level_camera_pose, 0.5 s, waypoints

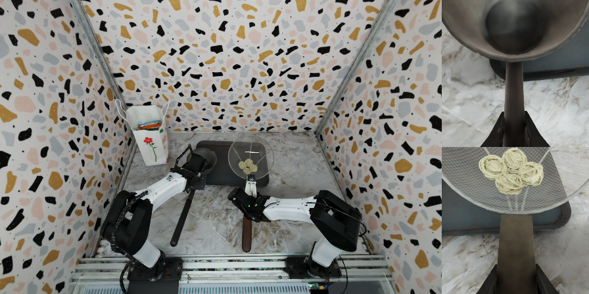R 141 832 419, 9 65 76, 99 -1 -11, 37. L -103 808 458, 4 90 44, 99 1 -12, 18. Camera 901, 1 77 64, 100 -2 0
R535708355509565576599499489037 L474702365504590544599501488018

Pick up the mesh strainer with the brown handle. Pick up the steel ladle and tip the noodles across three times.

R535708355509565576599499489000 L475700367505588548599500488000
